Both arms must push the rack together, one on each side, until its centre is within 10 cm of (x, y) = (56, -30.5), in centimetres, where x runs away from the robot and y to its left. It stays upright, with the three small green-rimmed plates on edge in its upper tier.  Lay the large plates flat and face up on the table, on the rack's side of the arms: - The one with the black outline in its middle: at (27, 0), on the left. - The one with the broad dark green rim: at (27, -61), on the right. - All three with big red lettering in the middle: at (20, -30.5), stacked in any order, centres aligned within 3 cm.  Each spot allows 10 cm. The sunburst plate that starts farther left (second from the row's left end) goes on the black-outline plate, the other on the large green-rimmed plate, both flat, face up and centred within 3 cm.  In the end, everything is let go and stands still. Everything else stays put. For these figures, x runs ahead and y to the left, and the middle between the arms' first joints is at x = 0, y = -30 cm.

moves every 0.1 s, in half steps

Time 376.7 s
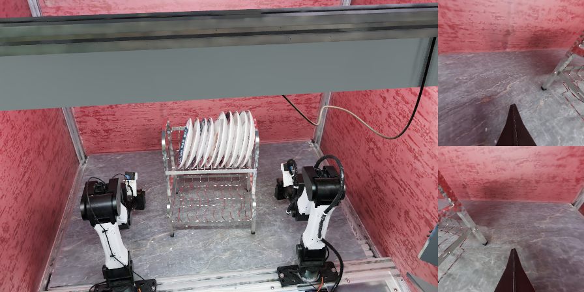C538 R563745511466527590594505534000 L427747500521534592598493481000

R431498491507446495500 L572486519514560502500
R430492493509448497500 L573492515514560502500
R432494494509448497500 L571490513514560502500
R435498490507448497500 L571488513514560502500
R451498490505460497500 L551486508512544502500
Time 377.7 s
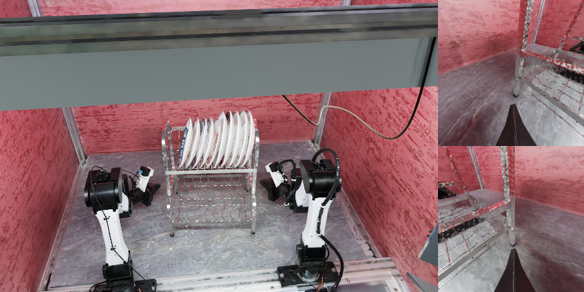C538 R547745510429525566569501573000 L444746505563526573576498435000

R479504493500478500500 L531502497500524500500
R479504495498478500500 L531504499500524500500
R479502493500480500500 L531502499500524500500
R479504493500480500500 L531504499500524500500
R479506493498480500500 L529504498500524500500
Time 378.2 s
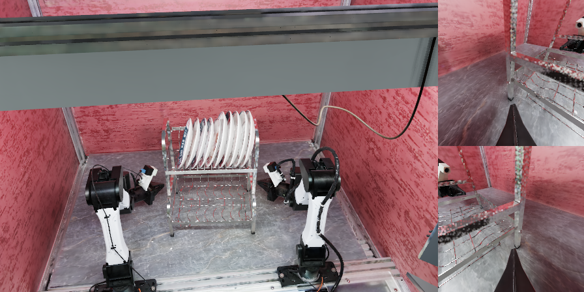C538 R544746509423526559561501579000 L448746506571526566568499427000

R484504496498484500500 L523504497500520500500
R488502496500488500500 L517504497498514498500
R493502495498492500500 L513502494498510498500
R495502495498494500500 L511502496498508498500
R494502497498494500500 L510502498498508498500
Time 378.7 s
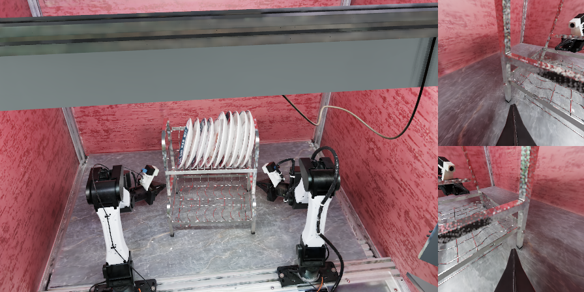C538 R543746508421527556558501581000 L449746506574525562565499424000

R494498499 L510502498498506498500
R496498499 L509502497
L504500499
hold
hold
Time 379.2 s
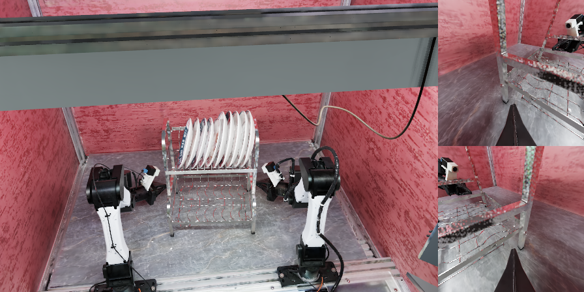C538 R543746508420526554556501583000 L450746505576525560563498422000

hold
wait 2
R495502505 L503502505
R491504509 L507504507
R481508517 L518508517
R470508522 L526508526
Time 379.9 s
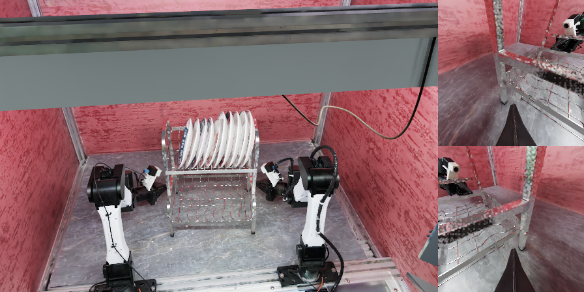C538 R541748509419527552555502584000 L453748506577526559561497421000

R465508529 L529508533
R469506534504506501500 L527506537504496503500
R476500535504508501500 L517500535504494501500
R483496532504508501500 L511496534504492501500
R487492530504508501500 L506494529502492500500
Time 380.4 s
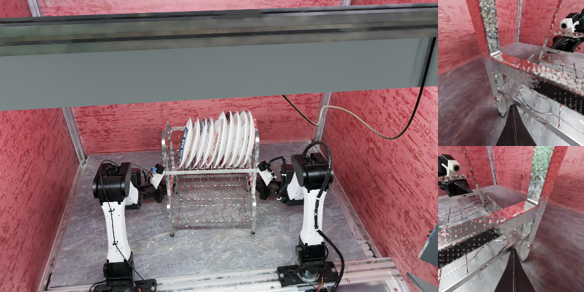C538 R535750514419528552555502584000 L458750511578526557560498420000

R484492528504506503500 L506494527502492500500
R482492526504502503500 L504496527502492500500
R480492525 L504498525502492500500
R477490529504496503500 L502498527502490500500
R478490539504494503500 L504494529502490500500
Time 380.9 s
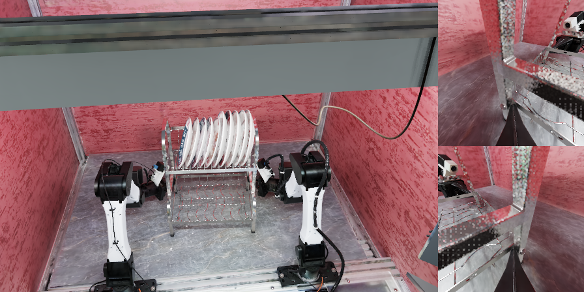C538 R535750519420527553556501583000 L458750515575526561563498423000

R478490553502494500500 L502492537502490500500
R476490561502492500500 L501490545502490498500
R476490567502492500500 L502490551502488498500
R475494571502490500500 L502492553502488498500
R474496575502488500500 L499492557502486498500
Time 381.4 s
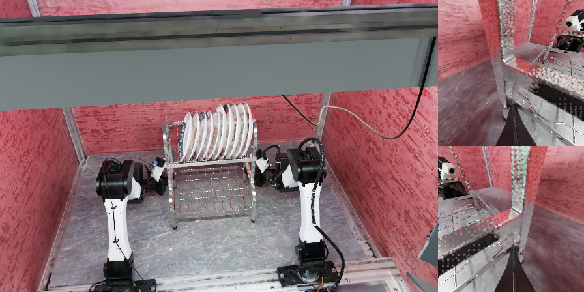C538 R532749533417526550552502585000 L456750523570526566569498427000

R472496579502488500500 L499492561502486500500
R471498581500488498500 L496492562502486500500
R469498580500488498500 L496492562502484500500
R467500580498488498500 L495494562500484498500
R466502576498488500500 L493494560500484498500
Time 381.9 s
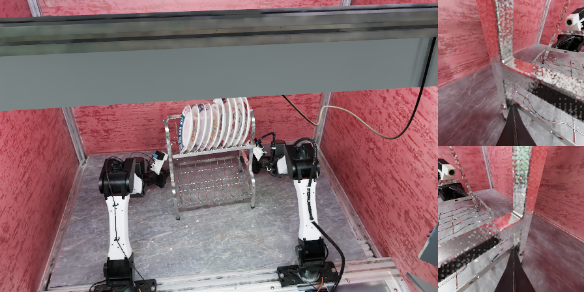C538 R528748551414525544545501589000 L453750535565526572574499433000

R472506548498492500500 L497496544500488498500
R474506540498492498500 L496496538500488498500
R472508536498492498500 L496498536500488500500
R471508542498492498500 L494496540500488500500
R473508530 L495496532500490500500
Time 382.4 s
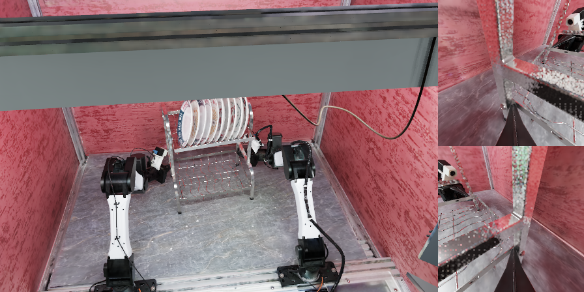C538 R526748561411525539541501591000 L451750542561526575578499437000

R476508523 L496496526500490498500
R475508520498498498500 L497496522500490498500
R474508522 L496496524502490498500
R474510522500498498500 L496496524502490500500
R477510519 L496496524502492500500
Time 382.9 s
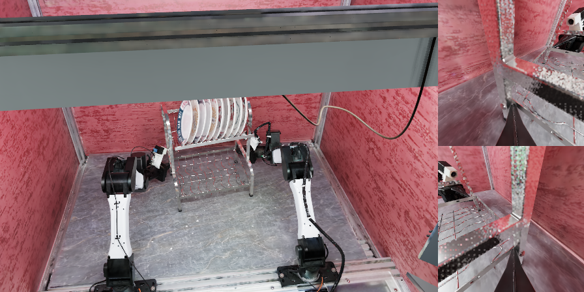C538 R524748565410525537539502592000 L450750544559527576579499439000

R475510518 L497494522502492500500
R475510518500498498500 L497496522502492500500
R475510516 L497496520502492500500
R478510511 L498496516502492498500
R481512505 L498496512500494498500
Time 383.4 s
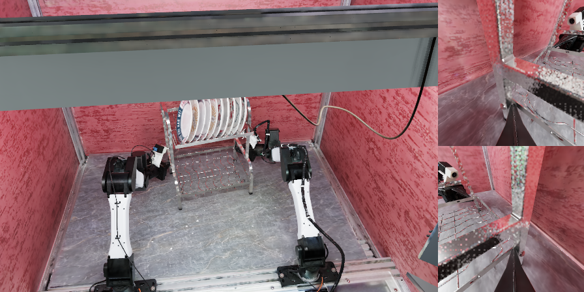C538 R523748568410525535537502593000 L450750546558527577580499441000

R481512503 L500496510
R481510503 L500496510
R481512503 L500494510
R479512503 L500494510
R482510501 L501494508
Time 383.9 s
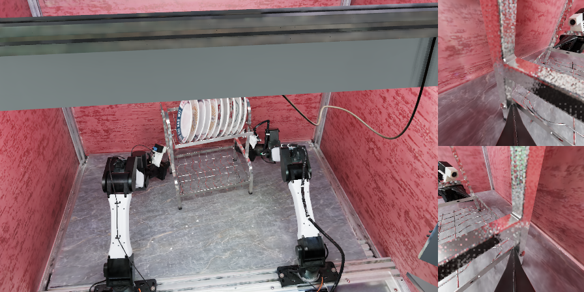C538 R523748568410525536537502593000 L450750547557527578581498441000

R484510500 L501494506
R484508498 L503496505
R486508496 L504496503
R487506494 L504496501
R489504492 L504496501
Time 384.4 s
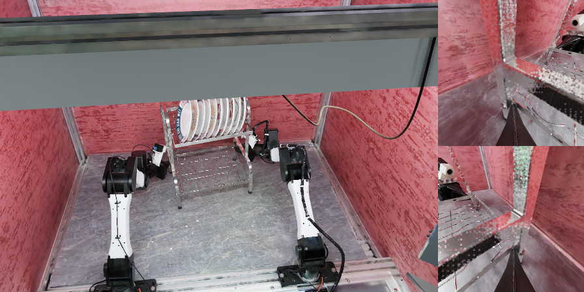C538 R523749569411526538539501592000 L449750548555527579582498443000

R489504492 L504496501
R489504492 L504496499
R501496480502492500515 L504496499
R513490470508490501515 L504496499
R537482457508492501512 L504496499
R557468444506494503500 L507498497
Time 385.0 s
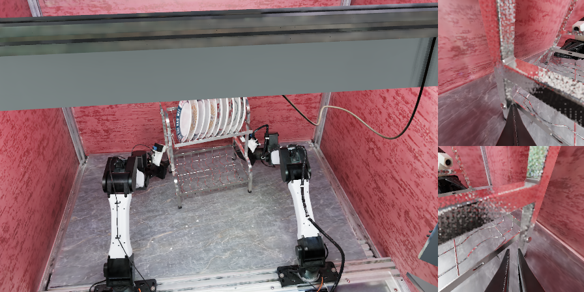C538 R524753567412527538539500592014 L449750548554527580583499444000

R564440453507496505500 L507498497
R580396466515508506500 L507498497
R596376470517520507500 L507498497
R596386470513524506500 L507498497
R596384458511532506500 L507498497
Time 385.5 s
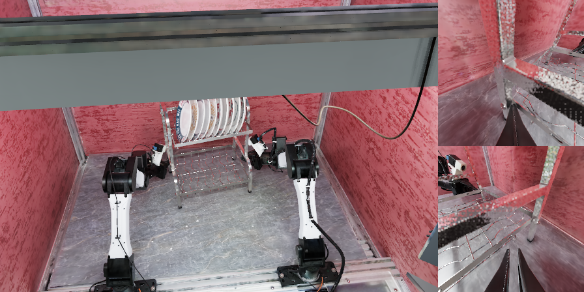C538 R532749555413528541543502590014 L449750548554527580583499444000

R594386442509538505500 L507498497
R590394429505538505500 L507498497
R586390438510538503500 L505498497
R583398448510534503500 L505498497
R580418441503534505500 L505498497
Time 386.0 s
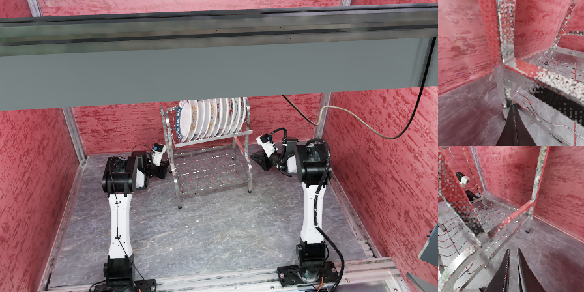C538 R540737541421528554557502582014 L449750548554527580583499444000

R581432436497534504500 L505498497
R577440433493534503500 L505498497
R575436433495534503500 L505498497
R573438430493536503500 L505498497
R571448434493534503500 L505498497
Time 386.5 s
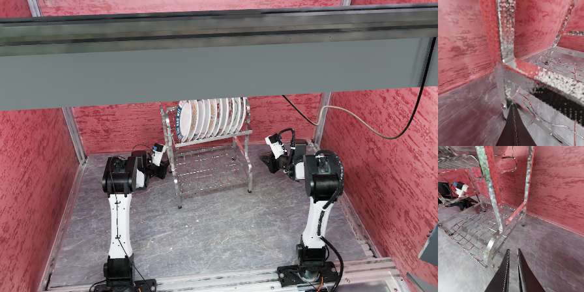C538 R549725527432529567571503570014 L449750548554527580583499444000

R563442433491540503500 L505498497
R557436432490546500500 L505498497
R539422431490550498500 L504498499
R520414436492550499500 L504498499
R503416444490550498500 L504498499
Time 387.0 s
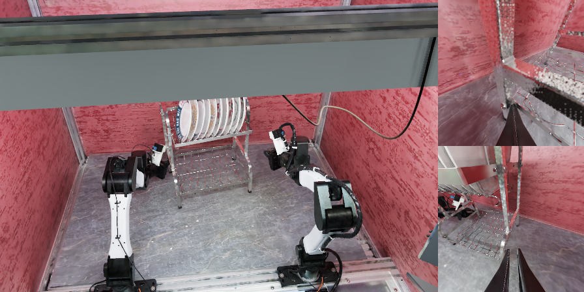C538 R549709514448530580584501554014 L449750548555527579583499444000

R499416455490554498500 L504498499
R493404465494558497500 L504498499
R493400467496560497500 L504498499
R493400469500562498500 L504500499
R495400469502564498500 L504498499
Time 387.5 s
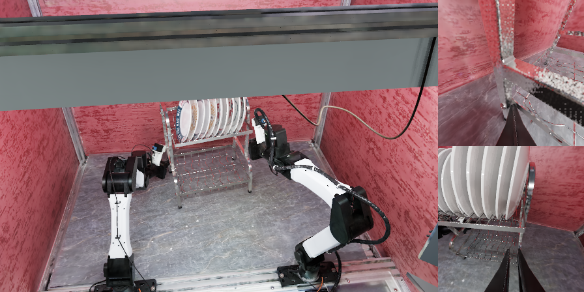C538 R535690507464531588592499539014 L449750548555527579583499444000

R492408474505566497500 L504498499
R489414478505566497500 L504500499
R479418481506562499500 L504500499
R472416484508556501500 L504498499
R480428497510550503500 L504498499
